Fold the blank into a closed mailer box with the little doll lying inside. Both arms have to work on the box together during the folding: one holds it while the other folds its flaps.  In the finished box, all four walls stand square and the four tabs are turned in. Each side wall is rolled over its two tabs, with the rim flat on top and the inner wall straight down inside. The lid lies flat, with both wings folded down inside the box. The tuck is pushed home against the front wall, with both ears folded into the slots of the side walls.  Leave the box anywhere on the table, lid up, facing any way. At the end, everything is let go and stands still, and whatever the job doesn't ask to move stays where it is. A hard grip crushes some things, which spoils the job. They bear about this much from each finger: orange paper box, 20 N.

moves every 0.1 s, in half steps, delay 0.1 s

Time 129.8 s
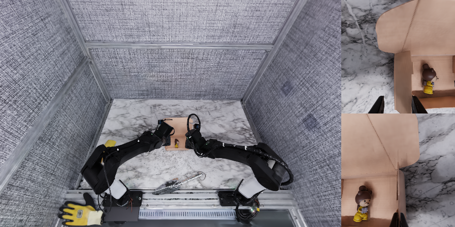C550 R529704359483575564598522500002 L488698358514583553599484498035

L482508544512500493500
L500530538506496499500
L511548526500492507500
L532540513498494508500
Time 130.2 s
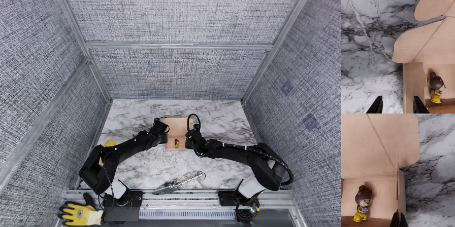C550 R529704359483575564598522500002 L485700362515583554598483499037

L545518512502496503500
L550492516509498499500
L545482524513494499500
L535490523513492502500
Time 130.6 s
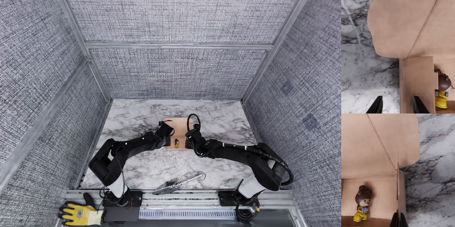C550 R529704359483575564598522500002 L490707361513585551599487497037

L531500521509492504500
L527506521509494504500
L525508522511494503500
L517512520509494504500
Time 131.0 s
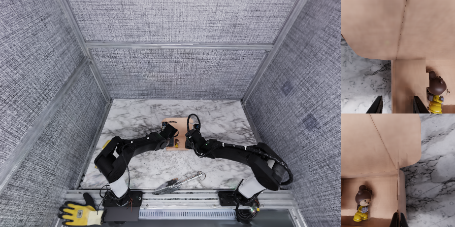C550 R529705359483575563598521500002 L493710361511585552599489497037

L514516519509494504500
L504518518508494505500
L499518514508494505500
L496512512508494505500
